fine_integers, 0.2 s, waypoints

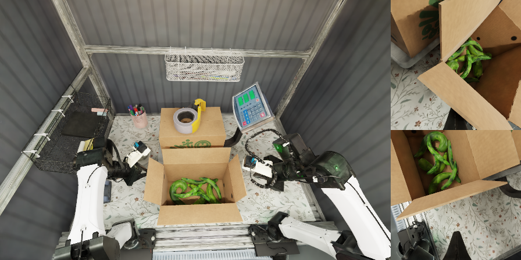R 142 -183 312, 30 38 -87, 93 -30 19, 0. L 193 227 251, 22 -68 -70, -73 -59 35, 0. Camera -120 69 897, 63 -5 -77, -4 -100 3
14209,-18251,31194,-23220,-17776,-7376,0,19290,22652,25065,22714,-8974,6568,0

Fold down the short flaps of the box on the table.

14491,-17505,28617,-21950,-18697,-8424,0,19541,20072,26545,22424,-8816,6929,0
